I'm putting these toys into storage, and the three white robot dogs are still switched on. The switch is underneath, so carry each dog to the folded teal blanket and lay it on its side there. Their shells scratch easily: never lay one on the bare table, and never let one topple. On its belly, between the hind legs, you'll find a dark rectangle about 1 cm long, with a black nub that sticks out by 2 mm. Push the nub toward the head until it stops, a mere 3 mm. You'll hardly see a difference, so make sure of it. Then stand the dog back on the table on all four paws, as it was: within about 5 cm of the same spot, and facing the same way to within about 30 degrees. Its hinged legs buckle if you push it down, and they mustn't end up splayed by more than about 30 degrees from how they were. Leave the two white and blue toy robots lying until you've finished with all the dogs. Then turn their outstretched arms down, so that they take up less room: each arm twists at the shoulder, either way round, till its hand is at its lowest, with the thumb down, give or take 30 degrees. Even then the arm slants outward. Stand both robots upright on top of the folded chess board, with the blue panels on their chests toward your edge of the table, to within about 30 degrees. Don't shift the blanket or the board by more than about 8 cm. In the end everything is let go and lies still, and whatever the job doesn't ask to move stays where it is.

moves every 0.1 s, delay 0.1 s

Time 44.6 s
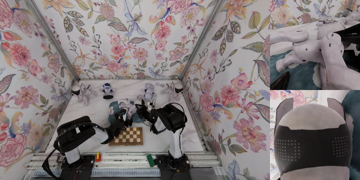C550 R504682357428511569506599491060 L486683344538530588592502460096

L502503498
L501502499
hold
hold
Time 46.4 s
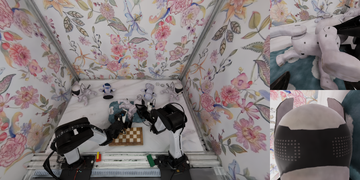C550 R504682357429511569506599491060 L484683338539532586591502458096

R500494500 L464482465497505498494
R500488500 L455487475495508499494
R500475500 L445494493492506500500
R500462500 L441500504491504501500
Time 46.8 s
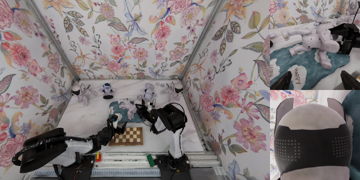C550 R504681358430511570506599491060 L470674329545529584589495454091

R499452501502500498490 L442505510490501501500
R499454501501500495490 L444511510490500502500
R498467508503503486490 L445514512489498501500
R496477515505506479490 L445515513490498500500
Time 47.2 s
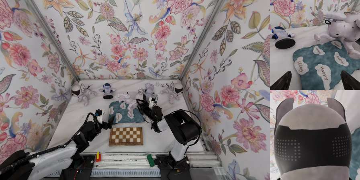C550 R505661359432501574505600503060 L447669336538530588593489464091

R492486523509508472490 L446513514492497498500
R489491526512510468490 L448511514495498496500
R488494527513511467490 L450508514500499495500
R489494528513511466490 L450503516504500495500
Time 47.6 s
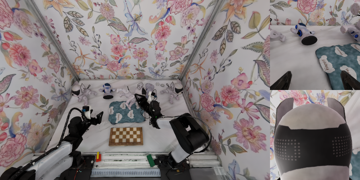C550 R503654365440504580525596514060 L426671342527533590596485477091

R489496529512511466490 L451497518510502496500
R489500530511512465490 L452490520515503498500
R488504529510512464490 L452481523521506501500
R488505528509512464490 L450473526525509504500
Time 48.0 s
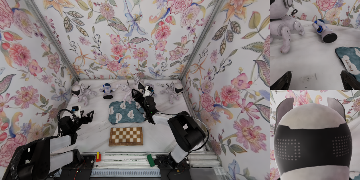C550 R500647375454503589556578526060 L403680347521533592596476487091

R488504528508513464490 L447469530528512509500
R488503528508513464490 L446471529528515512500
R488504528506513463490 L449477531525518514500
R488506527505513463490 L451484533522520515500
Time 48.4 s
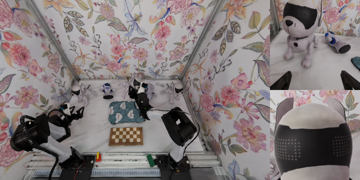C550 R496646383468503595580554525060 L381675357524514596596484478091

R489511526504514463490 L463490532516517513500
R489516525503514463490 L473497528511513509500
R487523523501514463490 L490502515505509505500
R486526522500514465490 L497505505502506502500
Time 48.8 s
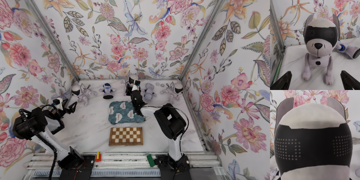C550 R492649391484503599596524514060 L369671368534503594594498466091

R485530519499512471490 L501507499500503501500
R484532515499509477490 L500507499
R486532510498505486490 L499507499
R488530506498501493490 L499507499
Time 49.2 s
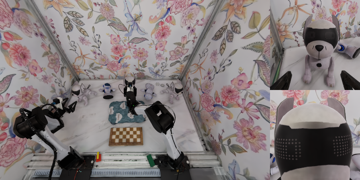C550 R489659395496504600600502504060 L370671368536503593593499464091

R489524503499499497490 L499506499
R490517503 L498504500
R489509502 L498501500
R489505502499497500490 L498499500
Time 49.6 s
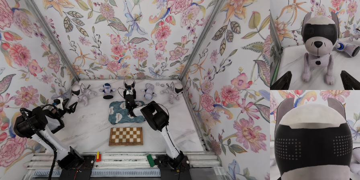C550 R488669396499504600600499501060 L370673368537504593593499463091

R489501502499497500490
R489501502498497499490
R489502502497496498490
R489504502497496498490
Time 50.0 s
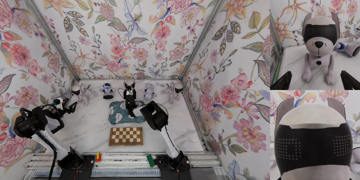C550 R489668396499503600600500501060 L370673368537504593593499463091

R488504502497496498490
R488504502497496498490
R489505501496496498490
R491507500496497497490
R494509499496498497490
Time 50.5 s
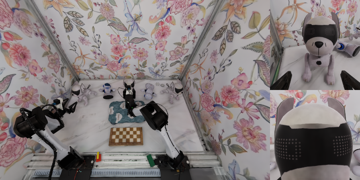C550 R487667397497503600600500503060 L370673368537504593593499463091

R497507500497499498490
R499504500
hold
hold
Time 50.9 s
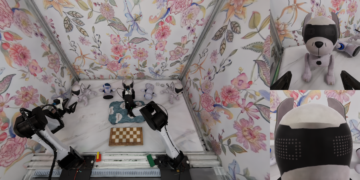C550 R485669396495506600600497505060 L370673368537504593593499463091

hold
R501498501
R501498501
R501498501
R501499500
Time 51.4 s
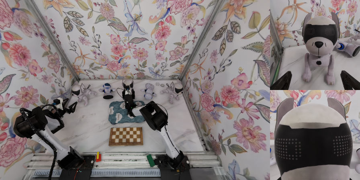C550 R485669396495506600600498505060 L370673368537504593593499463091

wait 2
R501501500
R502501500
R502504500
R501505500
R502506500
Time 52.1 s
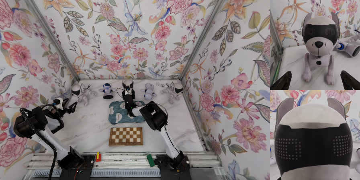C550 R485670396495506600600497505060 L370673368537504593593499463091

R502506500
R502505500501500501514
R502506500
R502506500500501500526
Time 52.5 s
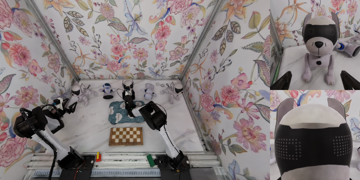C550 R485670397495503600600500505071 L370673368537504593593499463091

R503512499498501498515
R504515492497501497511 L502500503500501500500
R506522484494502495500 L504500506500502501500
R507525470493502494500 L507500512500504501500
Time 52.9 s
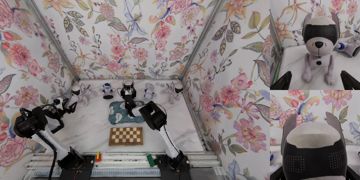C550 R485666397496499600600503504088 L370673368537503593593500463091

R507525458492502493500 L511502516499506500500
R505517450493500494500 L515504520497507499500
R502504449496498497500 L519507521496507499500
R503498444496492498500 L518507522496507498500
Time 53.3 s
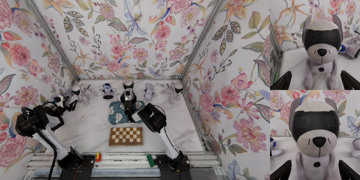C550 R485673385495503600600500505088 L371671373540503591591502460091

R504500440494487497500 L517509522497506498500
R507504432490481495505 L516509521497504498500
R505506429488476494505 L515509520497503498500
R506508425486473494505 L514506518497502498500
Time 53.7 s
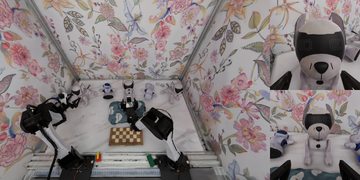C550 R487669366484506598599500516092 L375672379546503589589502454091

R507512424484472492500 L511505516497501499500
R509519426483474490500 L509506513497500498500
R511525428482475488500 L508506511497500498500
R512531443483481486500 L507506508
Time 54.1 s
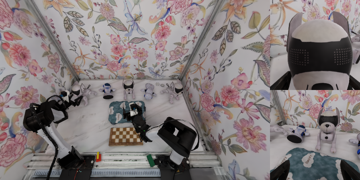C550 R490661342457511589590504543095 L378671384548504588588501452091

R514536457485487485500 L507506506
R512540474487493485500 L506506505
R511543482488496485500 L505506504
R509541486489497486500 L505505504
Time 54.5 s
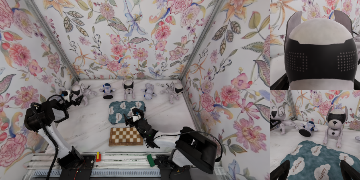C550 R491661335449517584586503551095 L379672385547504588588501453091

R509536487491497488500 L505505503
R509533488492497489500 L505505503
R509531488492498490500 L505505503
R508527490493498491500 L504504502
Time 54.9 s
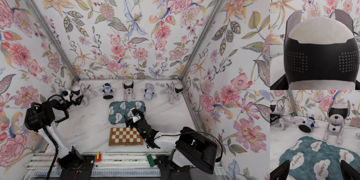C550 R492666333449523583585501552095 L379672385547504588588500452091

R505518493495499494500 L502503501
R503511497497499496500
R502506499
R501503499
